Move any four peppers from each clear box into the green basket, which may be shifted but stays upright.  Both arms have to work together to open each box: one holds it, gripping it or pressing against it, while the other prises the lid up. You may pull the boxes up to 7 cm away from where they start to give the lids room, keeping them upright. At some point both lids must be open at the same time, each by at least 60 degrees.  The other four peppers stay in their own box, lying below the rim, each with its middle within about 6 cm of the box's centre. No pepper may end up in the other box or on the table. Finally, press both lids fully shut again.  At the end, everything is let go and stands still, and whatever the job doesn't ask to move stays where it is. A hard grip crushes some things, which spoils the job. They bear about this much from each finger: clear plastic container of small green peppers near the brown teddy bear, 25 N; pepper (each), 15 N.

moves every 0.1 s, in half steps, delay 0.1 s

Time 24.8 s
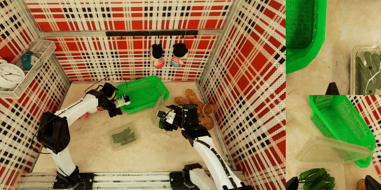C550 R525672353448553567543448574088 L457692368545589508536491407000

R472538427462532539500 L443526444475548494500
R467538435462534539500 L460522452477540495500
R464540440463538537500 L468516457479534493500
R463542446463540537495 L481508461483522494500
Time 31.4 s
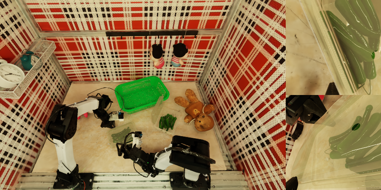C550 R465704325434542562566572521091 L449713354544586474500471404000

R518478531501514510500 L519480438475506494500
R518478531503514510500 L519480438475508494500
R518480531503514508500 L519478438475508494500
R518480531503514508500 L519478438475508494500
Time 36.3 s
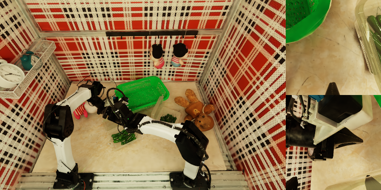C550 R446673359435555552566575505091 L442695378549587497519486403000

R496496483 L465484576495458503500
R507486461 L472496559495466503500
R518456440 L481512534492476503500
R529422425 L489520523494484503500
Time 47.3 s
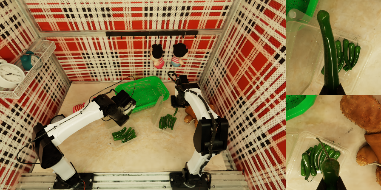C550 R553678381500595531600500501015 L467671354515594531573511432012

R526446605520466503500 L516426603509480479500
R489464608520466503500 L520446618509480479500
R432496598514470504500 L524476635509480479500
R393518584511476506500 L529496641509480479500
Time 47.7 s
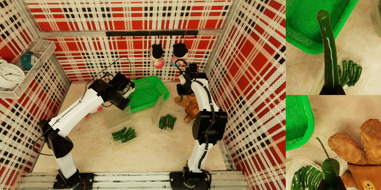C550 R557672399496592540599499513015 L471660372521590539580507441012

R370528579511480506500 L529524637509484481500
R369526583513486506500 L532540636511488481500
R378520592517494506500 L530568621510492485500
R386518595517498506500 L530584615510496487500
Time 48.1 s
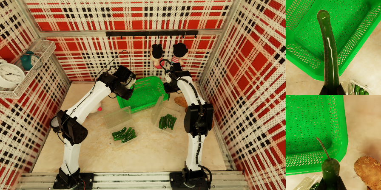C550 R535679409489591541597500526015 L474670391522589540585503447012

R393530590518500504500 L529594609510498489500
R395542586516500504500 L529600609510500489500
R428576571512502504500 L530604603511502491500
R459602563510504503500 L530600601513502492500
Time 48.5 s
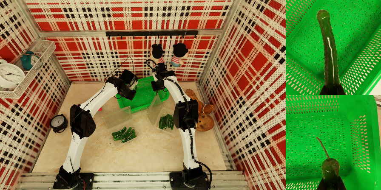C550 R517687421486588545595500530015 L477690403522589539586501448012

R484620560508506503500 L534600592516502490500
R490626569508506503500 L537600586516502490500
R491610567508506503500 L532584573514502490500
R492588559508506503500 L527568566513500492500
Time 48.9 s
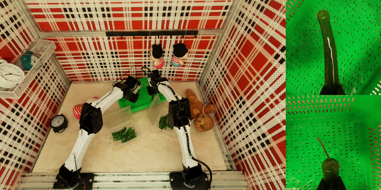C550 R514709426487589543595499530015 L481710411523589539585501448012

R495534548512504504500 L519530551513500492500
R497496538514504504500 L512498542513500492500
R500492528512504504522 L507482533513500492525
R501496522508504503522 L506480531513500494525
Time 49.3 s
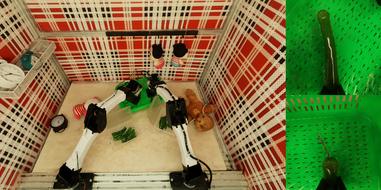C550 R513714430487588545596499529024 L483715414524588540585501448023

R501498518506504503512 L502488527511500493514
R502500516506504503500 L501490524509500495500
R502500514504504503500 L499492520506500497500
R503500510 L498494514
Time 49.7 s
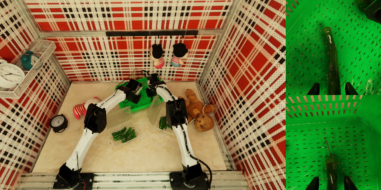C550 R512714431486587547596500529036 L484714417526586543585501448036

R507466493 L492464497
R513434476 L487440480
R520392458 L481404459
R526350443 L475360444
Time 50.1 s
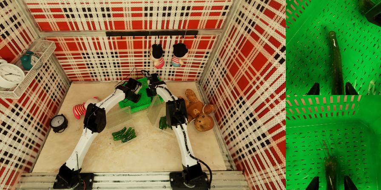C550 R513713430487588546596500528036 L482712416525587543585501448036

R553330441498510502500 L501342421500508502500
R580340434492518501500 L524354398495514505500
R609376428482528501500 L548398373488520512500
R626404425474534500500 L567436354481524518500
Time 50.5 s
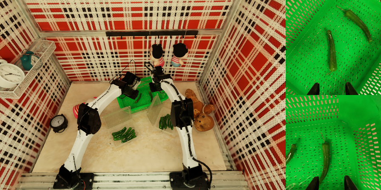C550 R522690425489588547598501521036 L484691407527586543583501444036

R624426404467536502500 L556446344479526521500
R615434387465538501500 L532438345481524524500
R591454357467536502500 L497426348483522524500
R573476340467536502500 L470414350485520522500
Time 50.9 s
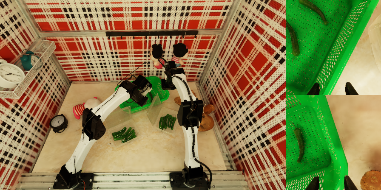C550 R542683414497593536600503499036 L497686384525592528572501431036

R546500329469536504500 L448408349487520522500
R526508340473538502500 L438418348487522522500
R497516346477538503500 L419466357485524524500
R476518355480540501500 L408510366482528526500
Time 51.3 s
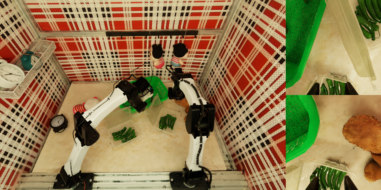C550 R548686388501598518598502480036 L491674364521596520564502423036

R463514372484536502500 L397550387482528526500
R453512386486532502500 L401562412487526518500
R464508408488528500500 L417558432492524511500
R475506420490526501500 L427548445493522507500
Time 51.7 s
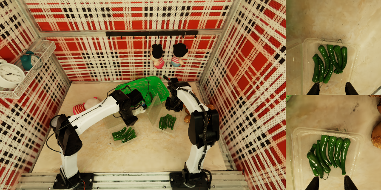C550 R542691371503600508594500465036 L473686346508599507553502415036

R488498442494518499500 L447530460498518502500
R496492459496510497500 L455524463498516502500
R500486472 L471508474498512500500
R501486476 L482496481500508500500
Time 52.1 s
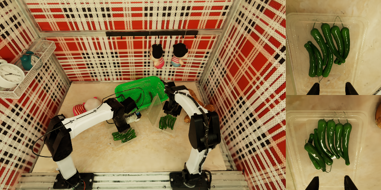C550 R540692367503600506590500457036 L466693342506600504546501411036

R502486474 L489488488
R502486474 L488488486
R501488476 L486488482
R502494482 L484490482
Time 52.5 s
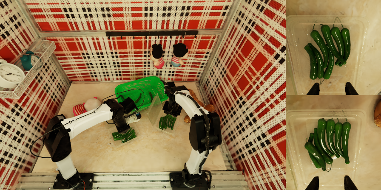C550 R540690365504600507591500457036 L467693343508600506545501411036

R502500488 L486490484
R501504492 L488494486
R501502496 L491500491
L495504493
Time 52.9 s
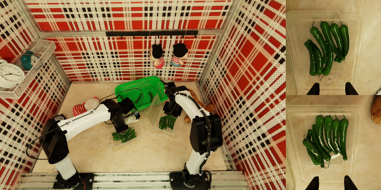C550 R540690364504600506591499458036 L465691341508600505545501411036

L499502496
hold
hold
hold
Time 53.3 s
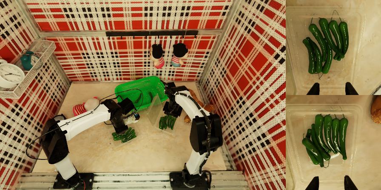C550 R540690364504600505591498458036 L465691341507600505545501411036

R505524521500498502495 L516520514503488494495
R509546540498494502495 L530538528506476489495
R509548540498494502495 L532540529506476489495
R510564546498492502495 L543550538510468485495
R511564552501492504495 L552560546510462483495
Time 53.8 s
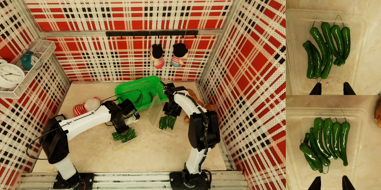C550 R541697367505600503592497460028 L468696343511599508554501416028

R509574550501492504495 L548580545510464485495
R508582546499492504495 L545590543510468487495
R502580531501492504495 L534592533507478491495
R499576522501494506495 L526588528507486493495
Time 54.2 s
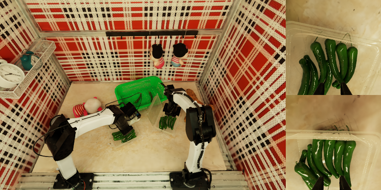C550 R542707372505600503592496462022 L471707346514598511564500423022

R500564516503496506500 L523572523507490495500
R500556516503498506500 L517558521507494495500
R500550516503498505500 L516548518506494497500
R498548514 L512546516506496497500
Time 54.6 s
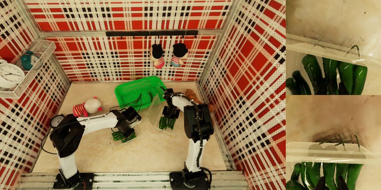C550 R542714372505600503593497463019 L473715347515598513566499425020

R498538512 L510538514504496499500
R499530508 L507530511
R501526504497498504505 L507520511504496501506
R502524502495498503505 L505520509502496502506
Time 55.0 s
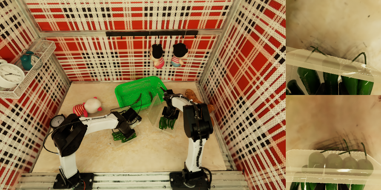C550 R542716373504600505593498463021 L474718348517598514566499425021

R502522500 L501520506
R502522500 L501520506
R502516500 L501516506
R500508502 L501508504
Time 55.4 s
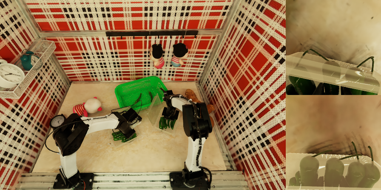C550 R542718373503600504593498464023 L474719348516598514567499426025

R500506502 L501508504
R500506502 L501508504
R500506502500500500495 L501506504500500500495
R500506502500500500495 L501506504500500500495
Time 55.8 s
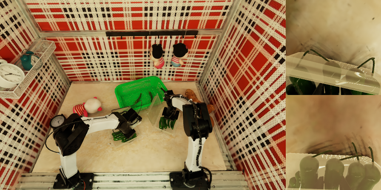C550 R542718373503600504593499464022 L474719348516598515567500426023

R500506500500500500495 L502506502500500500495
R502506500500502500495 L502506502500500500495
R502506500498502500495 L502506500500500500495
R502506498498502498495 L500506498498500502495
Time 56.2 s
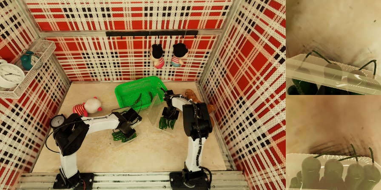C550 R542718374502600504593500464016 L474719349516597516567501426017

R502506498498502498495 L500508498498500502495
R502506498498502498495 L498506498498500502495
R502506498498502498508 L499508496498502502508
R502502498 L499504496
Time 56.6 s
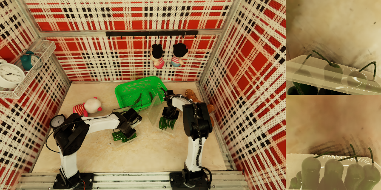C550 R542718374502600504593500464015 L474719349516597516568501426016

R502498498 L499500496
R502486498 L499488496
R502474498 L499474496
R502444500 L499446496
R502416502 L499418496
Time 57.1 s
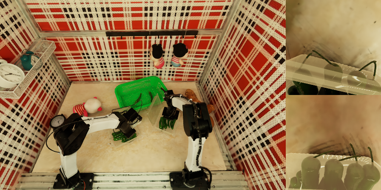C550 R542717373502600502593499464015 L474719349514598515568501426016

R498388498 L495390493498506500500
R498372486506504499500 L488370486498510500500
R494358467506508497500 L473354474497522504500
R492350454508512497500 L459352462495530507500
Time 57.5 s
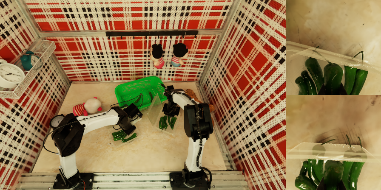C550 R542705373502600502593499464015 L474705350513598514566502425016

R495384463506512497500 L461394462493526509500
R496426469505508497500 L468434465493518507500
R499458480503506496500 L476466470493512505500
R500470486503504496500 L485474478496508501500
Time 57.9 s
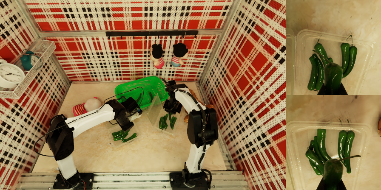C550 R541694370502600503592499461015 L471695347510599511559503419016

R499470492505504497500 L492472487498506498500
R499470494506504497500 L493472489501506496500
R498470498506502497500 L497472494501504494500
R500474502506502499500 L501474496503502494500
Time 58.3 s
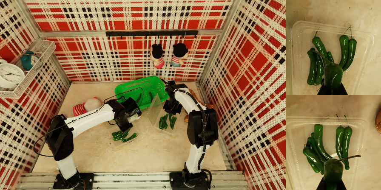C550 R541693369503600503592498460015 L470694345510599509557502418016

R501482504 L502484498
R502494502 L502494500
hold
hold
